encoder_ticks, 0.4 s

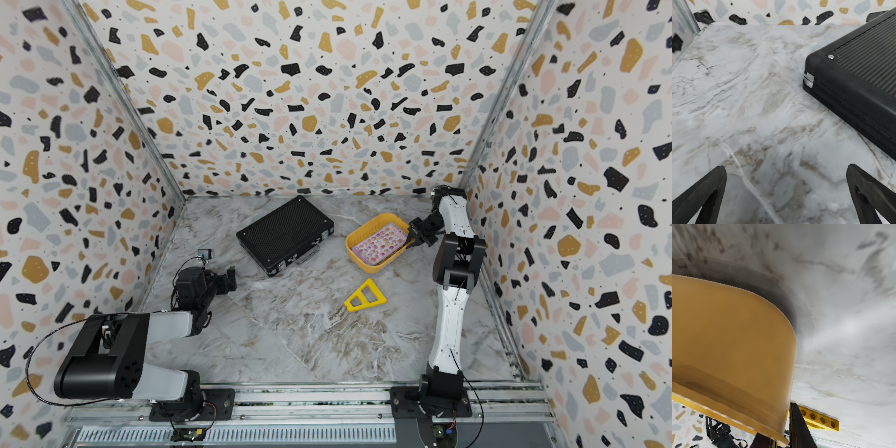R joints -11 146 135 -88 -29 33, 463 -315 60, -4 49 -87, -73 -61 -31, 8. L joints 1 83 17 40 0 0, 360 311 68, 89 4 -46, 4 -100 0, 92. Camera -123 -52 880, 64 -1 -77, -1 -100 1
1922,3712,3581,1047,1720,2421,8,2059,2994,2237,2497,2042,2046,92

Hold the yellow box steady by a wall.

1921,3713,3581,1046,1726,2421,6,2059,2994,2237,2497,2042,2046,92
